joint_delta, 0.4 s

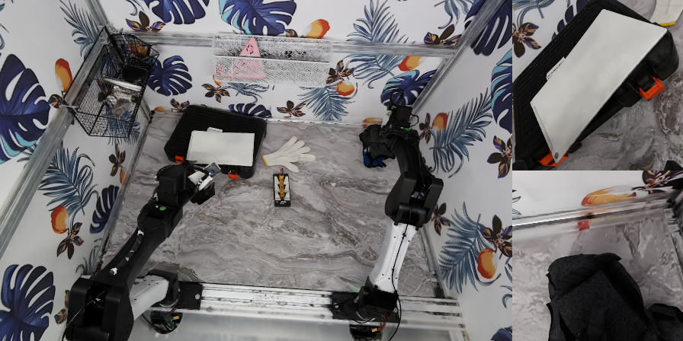R joints -10 137 121 -32 0 -1, 617 -421 112, 65 -13 -75, -18 -98 1, 9. L joints -9 64 36 -3 7 44, 348 231 182, 82 -25 -51, -53 -64 -55, 90. Camera -90 38 944, 52 2 -85, 6 -100 1

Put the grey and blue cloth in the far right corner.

R499505491504501503491
